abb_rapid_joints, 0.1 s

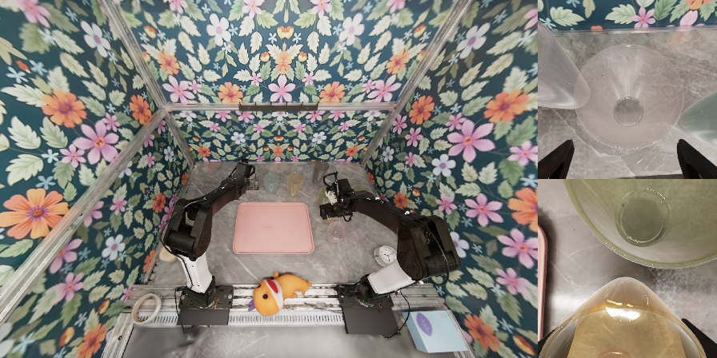R joints 11 94 58 -37 0 1, 335 -246 61, 27 4 -96, 17 -99 0, 92. L joints -18 108 75 -12 -11 -11, 493 179 122, 70 -2 -71, -4 -100 -2, 92. Camera -46 64 803, 63 0 -78, -1 -100 0
T_ROB_R: MoveAbsJ [10.6,94.3,57.5,-36.5,0.0,0.9], vmax, fine, tool0;
T_ROB_R: g_MoveTo 92.1;
T_ROB_L: MoveAbsJ [-17.7,108.2,75.0,-12.2,-11.1,-11.3], vmax, fine, tool0;
T_ROB_L: g_MoveTo 92.4;

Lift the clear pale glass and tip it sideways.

T_ROB_R: MoveAbsJ [10.8,90.2,60.4,-45.3,-0.5,1.3], vmax, fine, tool0;
T_ROB_R: g_MoveTo 93.0;
T_ROB_L: MoveAbsJ [-16.3,116.3,83.3,-9.0,-9.6,-10.1], vmax, fine, tool0;
T_ROB_L: g_MoveTo 93.0;
